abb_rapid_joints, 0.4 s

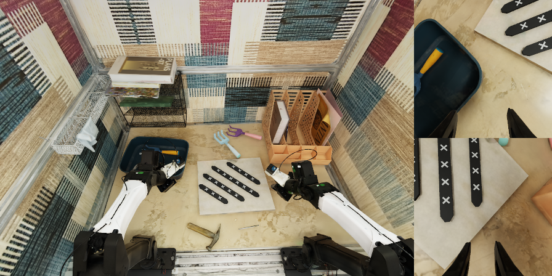R joints 12 61 34 -27 -10 -35, 267 -217 105, 52 30 -80, 71 -67 21, 29. L joints -4 66 44 -35 14 48, 290 243 130, 50 -27 -82, -76 -60 -26, 57. Camera -137 74 885, 65 1 -76, 0 -100 -1
T_ROB_R: MoveAbsJ [12.3,60.7,33.6,-26.6,-10.4,-35.0], vmax, fine, tool0;
T_ROB_R: g_MoveTo 29.2;
T_ROB_L: MoveAbsJ [-3.9,65.6,43.8,-35.0,14.1,48.4], vmax, fine, tool0;
T_ROB_L: g_MoveTo 56.8;

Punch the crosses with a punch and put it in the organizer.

T_ROB_R: MoveAbsJ [42.8,70.7,44.1,-50.3,1.8,-37.3], vmax, fine, tool0;
T_ROB_R: g_MoveTo 28.0;
T_ROB_L: MoveAbsJ [-23.8,62.1,49.4,-61.7,9.2,66.4], vmax, fine, tool0;
T_ROB_L: g_MoveTo 55.8;
